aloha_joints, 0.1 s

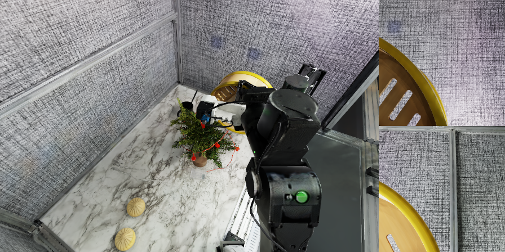R joints 79 62 70 -9 35 90, 160 13 445, 72 70 -3, -1 -2 -100, 9. L joints -59 70 120 -51 -4 -90, 151 68 597, 57 -82 -2, 1 -2 100, 13. Camera 82 435 864, 33 -57 -75, -87 -50 0
[-1.026, 1.225, 2.097, -0.898, -0.073, -1.576, 0.14, 1.374, 1.081, 1.213, -0.161, 0.614, 1.578, 0.09]

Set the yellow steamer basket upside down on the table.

[-1.035, 1.229, 2.108, -0.895, -0.080, -1.568, 0.13, 1.374, 1.081, 1.213, -0.161, 0.614, 1.578, 0.00]
